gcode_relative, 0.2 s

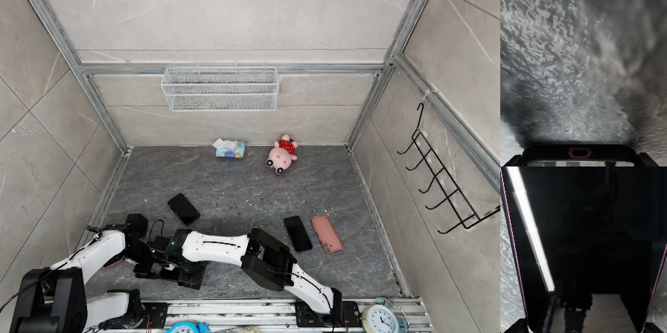R 121 116 26, -1 -3 -100, 98 -18 -1, 71. L 146 244 20, -8 -37 -92, 98 -18 -1, 74. Camera -117 -57 888, 64 -1 -77, -1 -100 0

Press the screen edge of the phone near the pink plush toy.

T1 G91 G1 X0.2 Y0.0 Z-0.5 A0.0 B0.0 C0.0 S64.6
T2 G91 G1 X0.0 Y0.0 Z0.0 A0.3 B-0.2 C0.1 S62.7
